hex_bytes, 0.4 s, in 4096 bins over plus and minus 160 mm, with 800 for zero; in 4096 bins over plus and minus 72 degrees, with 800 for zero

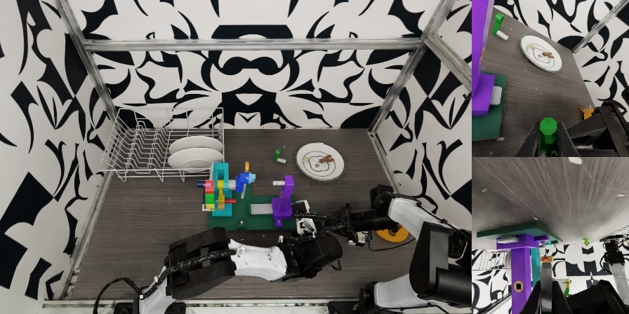R 291 790 363, -80 59 14, -24 -10 -96, 10. L 254 751 368, 38 30 87, 80 -58 -15, 14. Camera 887, 1 78 63, 100 -1 0

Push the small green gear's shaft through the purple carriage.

800800800800800800B178027FE7F9806807800FD4
